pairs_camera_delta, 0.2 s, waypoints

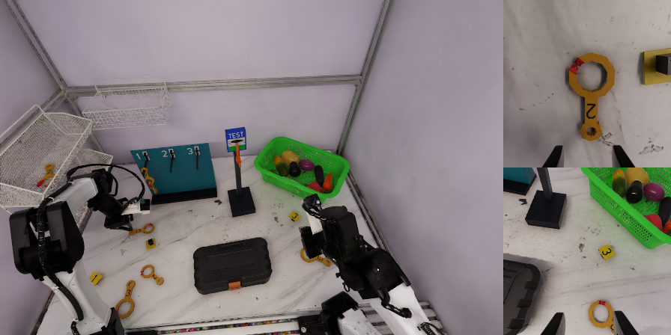R 160 170 664, -21 -8 97, 93 -31 17, 37. L -449 207 871, 17 65 74, 25 70 -67, 34. Camera 822, -1 -70 -72

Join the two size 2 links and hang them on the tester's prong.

R: position x=+1 y=+0 z=+0 rotation rx=+0.0 ry=-0.3 rz=-0.2 grip=+1 | L: position x=+2 y=+1 z=+1 rotation rx=+0.1 ry=+0.1 rz=-0.2 grip=+1
